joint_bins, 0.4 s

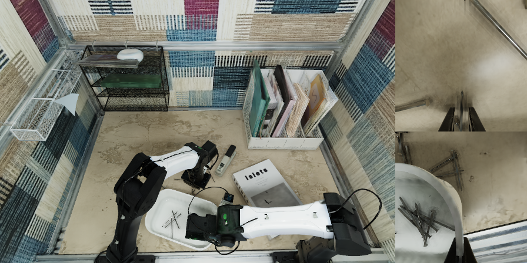R joints 83 95 70 -61 17 103, 90 -4 99, 28 4 -96, -34 -93 -13, 5. L joints -41 118 83 -55 -1 -11, 286 59 15, -2 0 -100, -49 -87 0, 16. Camera -112 62 886, 62 -2 -78, -2 -100 0

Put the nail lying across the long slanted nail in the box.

128 128 128 128 128 128 0 128 130 126 131 128 128 0
